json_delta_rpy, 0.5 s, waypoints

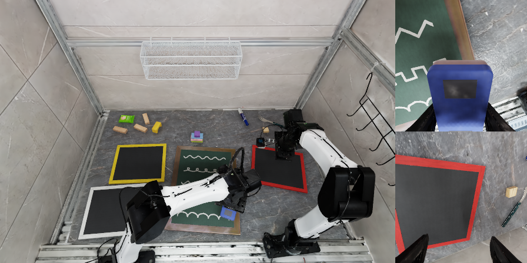R 352 -345 133, 32 -5 -95, 93 -19 32, 77. L 149 -94 99, 9 -14 -99, -45 -89 8, 53. Camera -111 69 898, 62 -7 -78, -11 -99 1

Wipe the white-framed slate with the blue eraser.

{"right": {"position": {"x": -10.7, "y": -0.4, "z": -11.7}, "rotation": {"roll": 0.6, "pitch": 3.6, "yaw": 0.9}, "grip": 0.84}, "left": {"position": {"x": -8.6, "y": -60.4, "z": -4.1}, "rotation": {"roll": 1.6, "pitch": -0.8, "yaw": -18.7}, "grip": 0.42}}
